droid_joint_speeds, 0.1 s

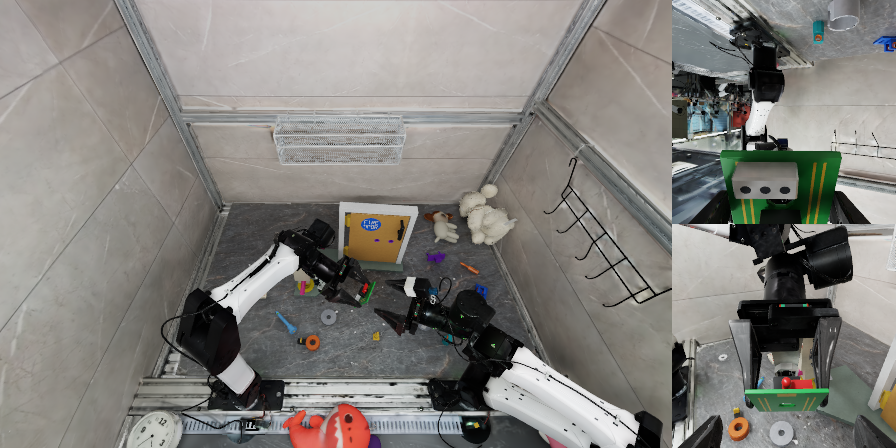R joints 45 37 26 6 -20 -1, 167 -60 281, 42 90 -9, 91 -42 0, 80. L joints -33 93 79 -58 64 -108, 194 -4 252, -38 -83 -41, 90 -43 1, 59. Camera -120 63 901, 64 0 -77, 0 -100 0

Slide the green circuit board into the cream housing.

[0.14, 0.19, 0.03, 0.13, 0.16, 0.01, 0.14, 0.00, 0.00, 0.00, 0.00, 0.00, -0.01, 0.80]
